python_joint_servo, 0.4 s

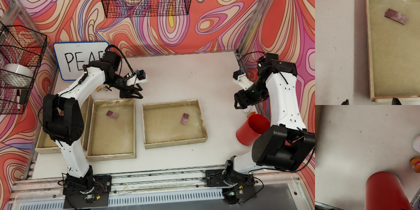R joints -16 84 82 -83 -5 -37, 255 -365 192, 12 7 -99, 34 -94 -2, 58. L joints -18 111 91 -54 42 65, 365 70 150, 0 -70 -71, -100 -1 2, 39. Camera -136 -4 870, 51 -1 -86, -5 -100 -2
right.servo_j([-0.285, 1.461, 1.430, -1.443, -0.091, -0.639])
right.gripper.move(0.058)
left.servo_j([-0.313, 1.934, 1.596, -0.941, 0.725, 1.133])
left.gripper.move(0.039)

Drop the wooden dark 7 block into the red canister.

right.servo_j([-0.273, 1.466, 1.453, -1.431, -0.089, -0.615])
right.gripper.move(0.059)
left.gripper.move(0.040)
